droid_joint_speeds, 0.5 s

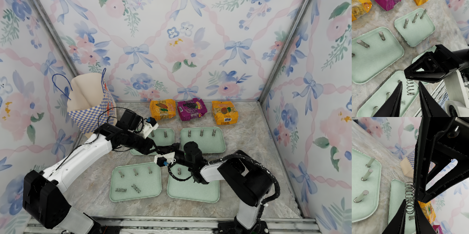R joints 39 102 38 57 -24 -54, 317 37 151, 45 88 -12, 61 -20 76, 16. L joints -31 91 80 -49 20 -1, 308 58 187, 21 -53 -82, -61 -73 31, 32. Camera -103 -56 878, 64 1 -76, -3 -100 -3

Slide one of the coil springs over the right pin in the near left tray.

[0.01, -0.01, 0.00, -0.01, 0.02, 0.84, 1.00, 0.00, 0.10, 0.12, -0.03, 0.00, 0.00, 0.65]
